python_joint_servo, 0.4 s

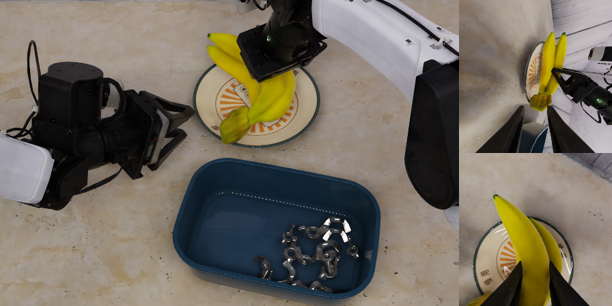R joints 29 144 133 -54 -2 -1, 516 -20 66, 38 22 -90, 49 -87 0, 32. L joints -17 105 42 33 28 -76, 402 98 71, 59 -67 -45, 30 -33 90, 33. Camera -105 0 696, 59 4 -81, 2 -100 -3
right.servo_j([0.511, 2.516, 2.323, -0.944, -0.029, -0.019])
right.gripper.move(0.032)
left.servo_j([-0.293, 1.836, 0.736, 0.580, 0.488, -1.328])
left.gripper.move(0.033)

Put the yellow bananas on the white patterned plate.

right.servo_j([0.511, 2.524, 2.313, -0.947, -0.028, -0.019])
right.gripper.move(0.000)
left.servo_j([-0.293, 1.836, 0.736, 0.578, 0.488, -1.328])
left.gripper.move(0.034)
